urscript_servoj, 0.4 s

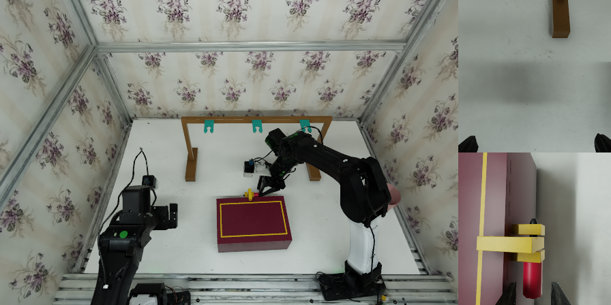R joints 24 117 92 -64 -33 -59, 319 -63 96, -20 51 -84, 96 -5 -26, 29. L joints -5 49 46 -49 0 -1, 239 282 180, 63 -5 -78, -9 -100 0, 96. Camera -109 95 891, 61 -6 -79, -10 -99 0
servoj([0.4212, 2.0475, 1.5998, -1.1126, -0.5774, -1.0220]) # right
rq_move(178) # right
servoj([-0.0927, 0.8503, 0.8004, -0.8573, -0.0079, -0.0090]) # left
rq_move(1) # left

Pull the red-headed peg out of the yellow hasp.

servoj([0.4382, 2.0754, 1.5791, -1.0588, -0.5770, -1.0007]) # right
rq_move(182) # right
